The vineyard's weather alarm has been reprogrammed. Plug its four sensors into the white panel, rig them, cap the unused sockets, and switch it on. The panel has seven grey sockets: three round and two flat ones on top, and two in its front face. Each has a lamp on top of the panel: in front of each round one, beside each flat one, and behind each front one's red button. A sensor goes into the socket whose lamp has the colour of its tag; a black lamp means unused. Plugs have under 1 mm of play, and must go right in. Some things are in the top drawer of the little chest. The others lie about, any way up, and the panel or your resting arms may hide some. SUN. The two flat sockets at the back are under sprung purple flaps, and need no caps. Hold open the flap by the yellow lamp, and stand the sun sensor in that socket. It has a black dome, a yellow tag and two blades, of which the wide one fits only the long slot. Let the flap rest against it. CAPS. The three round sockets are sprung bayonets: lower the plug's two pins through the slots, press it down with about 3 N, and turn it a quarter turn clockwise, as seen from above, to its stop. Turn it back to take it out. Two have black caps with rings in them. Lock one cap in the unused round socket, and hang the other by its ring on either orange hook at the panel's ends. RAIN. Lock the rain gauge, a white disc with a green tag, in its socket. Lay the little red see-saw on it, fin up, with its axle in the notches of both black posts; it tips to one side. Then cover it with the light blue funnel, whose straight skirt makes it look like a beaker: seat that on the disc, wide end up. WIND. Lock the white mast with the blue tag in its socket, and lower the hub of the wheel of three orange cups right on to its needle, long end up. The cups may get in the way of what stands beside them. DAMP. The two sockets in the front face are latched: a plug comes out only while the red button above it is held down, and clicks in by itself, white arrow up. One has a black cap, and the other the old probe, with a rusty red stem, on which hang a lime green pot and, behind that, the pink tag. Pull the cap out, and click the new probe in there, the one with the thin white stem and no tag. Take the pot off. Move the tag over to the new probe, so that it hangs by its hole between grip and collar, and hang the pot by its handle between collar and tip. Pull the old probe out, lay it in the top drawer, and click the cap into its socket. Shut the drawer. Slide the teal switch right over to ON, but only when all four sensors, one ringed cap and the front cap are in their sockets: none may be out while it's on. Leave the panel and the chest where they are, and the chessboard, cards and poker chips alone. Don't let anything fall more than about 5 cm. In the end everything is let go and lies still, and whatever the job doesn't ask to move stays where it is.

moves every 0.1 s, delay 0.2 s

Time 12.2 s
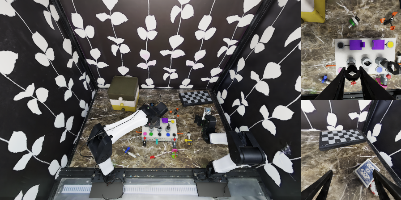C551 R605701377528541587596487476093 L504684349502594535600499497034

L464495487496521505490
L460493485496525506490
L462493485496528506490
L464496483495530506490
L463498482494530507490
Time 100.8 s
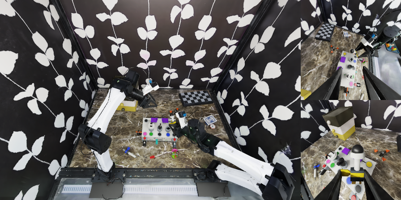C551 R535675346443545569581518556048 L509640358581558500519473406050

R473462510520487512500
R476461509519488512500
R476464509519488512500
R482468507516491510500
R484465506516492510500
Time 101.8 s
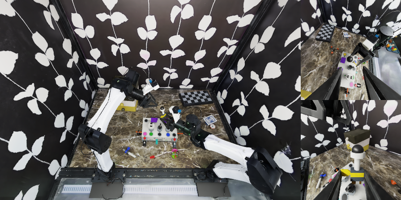C551 R520665352422518560562513577048 L509640359582558500519474405050

R490471505512495508500
R491472505511496507500
R493474504510497507500
R495477503509498506500
R497479503508498505500
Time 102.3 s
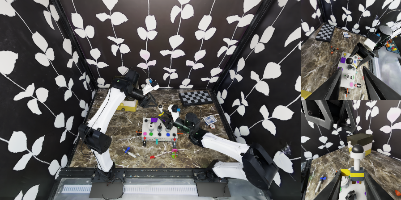C551 R517661354418511557558511581048 L509640359582558500519474405050

R497481503507499504500
R497482503507499504500
R497483503506499504500
R498486502506499504500
R499489501504500503500
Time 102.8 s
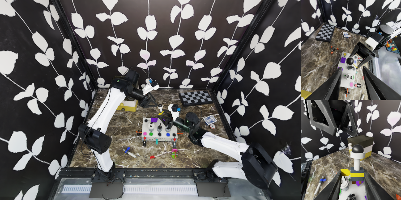C551 R516659354418508556557510582048 L509640359582558500519474405050

R500493501503500502500
R500497500
hold
hold
R500502500
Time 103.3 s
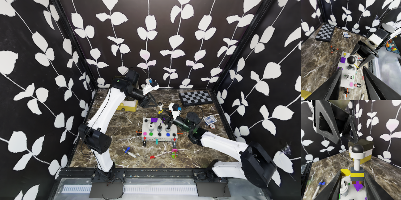C551 R516656354417502556556508583048 L509640359582558500519474405050

R500502500
R500502500
R500502500
R500502500
hold
R500502500
R500502500
R500502500
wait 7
L505502502501500499500
L511505504
L515507505
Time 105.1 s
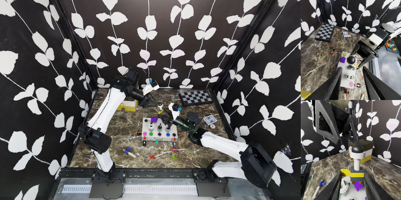C551 R516656354417503556556508583048 L509640358582558500519473405050

L516505506503499498500
L511504507503498498500
L509503507503498499500
L507499507504498498500
L508498506504499498500
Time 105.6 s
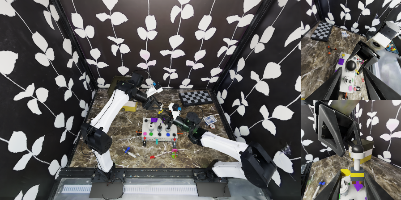C551 R516656354417503556556508583048 L514645358582558497517471406050

L507499505503499499500
L506498504503499499500
L506500503
L506501503502499500500
L504500503
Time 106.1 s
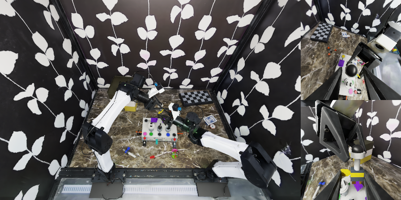C551 R516656354417503556556508583048 L517646358582557498517472406050

L502496504
L501496505502499499500
L500496505502499499500
L500496505503499499500
L500496505503499499500
L500496504502499499467
L500497503502499499467
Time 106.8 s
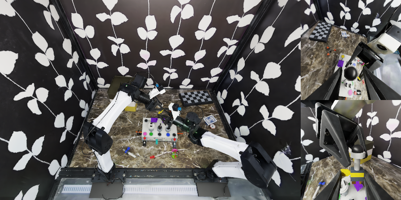C551 R516656354417503556556508583048 L518647358582558497517471406050

L500497502501499499482
L500497501501499499491
L500497501501500499491
L501497501501500499491
L501497501
L501497501
L500497501
L500498501
L501498500
L501498500
L501498500
L500498501
L501498501
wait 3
R500501500499500500518
R500501500499500500518
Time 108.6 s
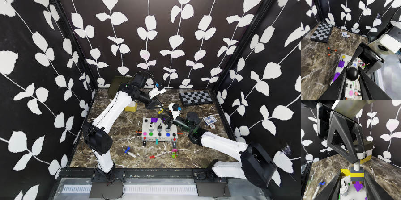C551 R516656354417502556556508583048 L518647358582557499518472406028

R500501500500500500512
L498503495
L497504494497500502490
L497504495497500502490
R507503494499499499500 L497504495497500502490
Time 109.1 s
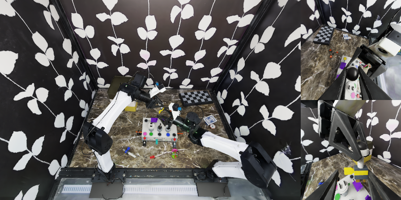C551 R516656354417502556556508583065 L519645360583556501518475405028

R513506489498498498500 L498505496497500502490
R521505485498498497495 L499504497
R527502484500498496495 L499503499
R520509490499495491504 L494501496
R512520496497491484505 L490499492
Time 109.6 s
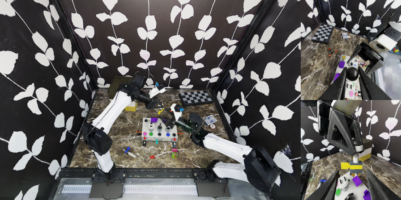C551 R520656353417504556556508582062 L518646359582557500518473405028

R504531501494488479500 L482495480
R500530503493486477500 L475491473
R498523500495488482500 L478490476
R499525498495487482500 L479490475
R500528498494486480500 L478493473
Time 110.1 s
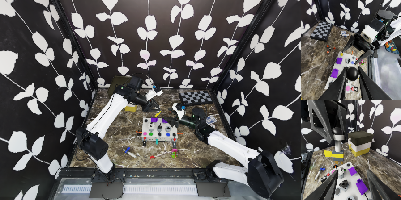C551 R525661355416521550551502586066 L513644352582558500519472406028

R500522500495488483500 L482499478
R501523500495488482500 L489499486
R502527499494486480500 L497500494
R503530502493485477495 L500504499
R504532502493484476495 L501505501
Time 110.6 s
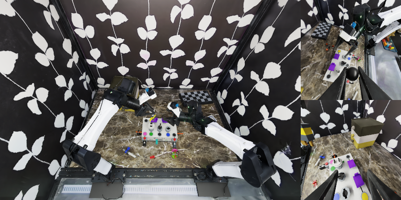C551 R524668357417542538540497592066 L505640344582557501520474405028

R505534498492484475490 L501504501
R506534496492484475490 L501504501
R507532496492485475490 L501503502
R508530495492487477490 L501503502
R509526493493488480490 L501503502
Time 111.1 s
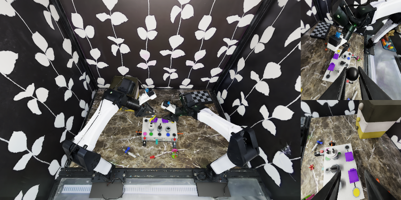C551 R524678363428566522524494597052 L505640343582557500519474405028

R507519489494491486490 L501503502
R505515489494492488493 L501503502
R503513490495492490500 L501503502
R501512494495492490500 L500502501
R502514493495493490500 L500500501
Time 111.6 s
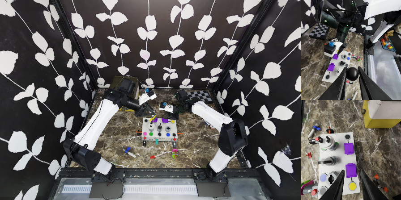C551 R526685364440579512513495599037 L505641343582557499518473405028

R502514493494493489500
R502512492494494491500
R502509492495495493500
R502507489496496495500
R502504489496497497500
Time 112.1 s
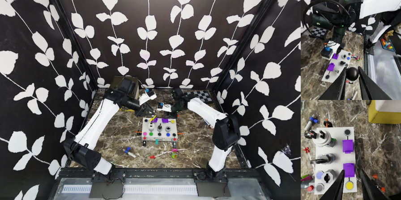C551 R526688366448585507507496600036 L505641343582557499518473405028

R500503491497497498500
R499502491497497499500
R499502492497497499500
R499502493497498499500
R499501495
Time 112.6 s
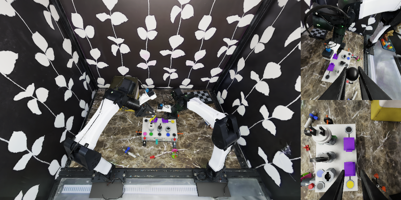C551 R527689365450587505506498600036 L505641344582557499518473406028

R499501497
R499501498
hold
hold
hold
